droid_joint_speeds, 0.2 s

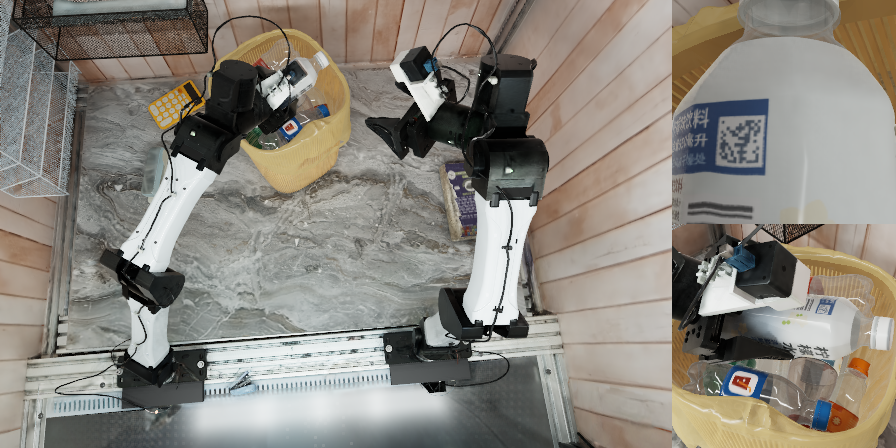R joints -3 98 136 -76 -46 -28, 367 -203 469, 58 70 -42, 76 -65 -3, 79. L joints -33 127 139 -45 1 32, 511 -30 308, 69 -47 -55, -72 -55 -43, 61. Camera 21 -95 1075, 26 -2 -97, -8 -100 0

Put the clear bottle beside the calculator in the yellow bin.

[0.00, 0.00, 0.00, 0.00, 0.00, 0.00, 0.15, 0.00, 0.02, 0.04, 0.01, 0.00, -0.01, 0.56]
